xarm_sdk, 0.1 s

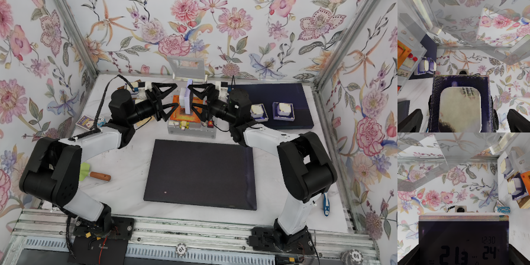R 404 30 248, 46 89 -3, -2 -2 -100, 87. L 396 93 254, 60 -80 -1, 3 0 100, 94. Camera -149 -29 865, 55 4 -83, 7 -100 1
right.set_servo_cartesian([403.8, 30.0, 248.2, -91.5, 0.7, -27.6])
right.set_gripper_position(785)
left.set_servo_cartesian([395.5, 93.1, 254.2, 90.9, 1.2, 37.1])
left.set_gripper_position(846)

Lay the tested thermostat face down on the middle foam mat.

right.set_servo_cartesian([397.6, 38.6, 248.2, -91.6, 0.7, -26.8])
right.set_gripper_position(635)
left.set_servo_cartesian([392.1, 85.4, 251.5, 90.8, 1.2, 35.9])
left.set_gripper_position(647)
